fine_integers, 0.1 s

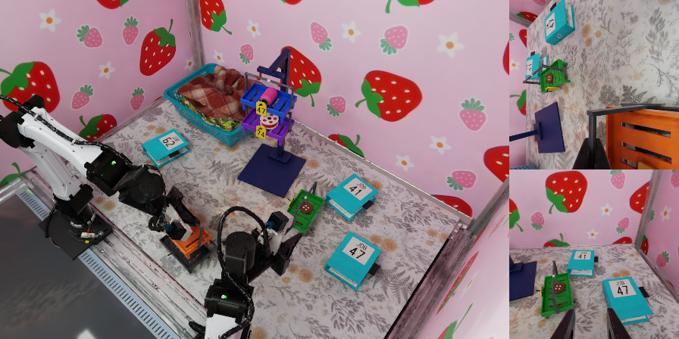R 252 -274 228, 98 -9 -17, -10 -100 0, 29. L 148 -46 173, 48 -56 -67, -77 9 -63, 6. Camera -173 -534 1025, 49 43 -76, 65 -76 -1
25211,-27357,22774,23542,-1112,19813,2932,14782,-4590,17290,-16625,22777,-12450,557

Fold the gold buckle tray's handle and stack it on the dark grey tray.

25211,-27342,22780,23553,-1107,19809,3008,14473,-3737,16874,-16903,21849,-12814,0
